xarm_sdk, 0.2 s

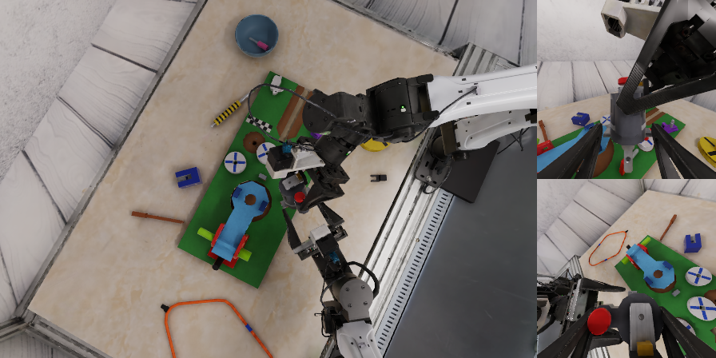R 298 -8 230, 19 76 -63, 73 -54 -42, 76. L 272 15 196, 82 -57 4, -58 -82 2, 62. Camera 318 72 845, 6 -12 -99, -89 -46 0
right.set_servo_cartesian([297.9, -8.4, 230.3, -146.1, -41.0, 30.0])
right.set_gripper_position(700)
left.set_servo_cartesian([271.8, 15.3, 195.7, 26.8, -87.2, 118.1])
left.set_gripper_position(565)

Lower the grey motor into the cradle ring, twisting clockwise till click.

right.set_servo_cartesian([297.9, -8.4, 230.2, -146.0, -41.0, 29.9])
right.set_gripper_position(319)
left.set_servo_cartesian([269.5, 17.6, 202.6, 24.9, -85.9, 119.9])
left.set_gripper_position(567)
